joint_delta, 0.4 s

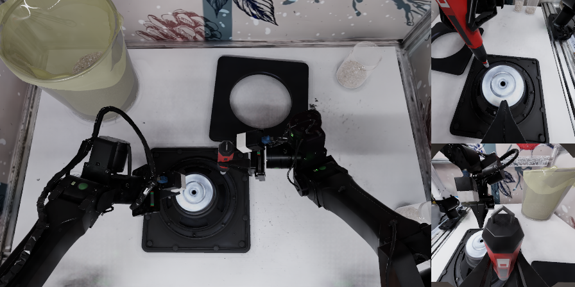R joints 22 104 55 24 -64 -21, 335 -8 180, 3 98 -17, 100 -3 -2, 32. L joints -16 85 53 -38 44 60, 261 108 133, 5 -73 -68, -100 -9 3, 0. Camera 147 2 848, 31 1 -95, 0 -100 -1

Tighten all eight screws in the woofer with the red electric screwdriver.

R491351411437501499468
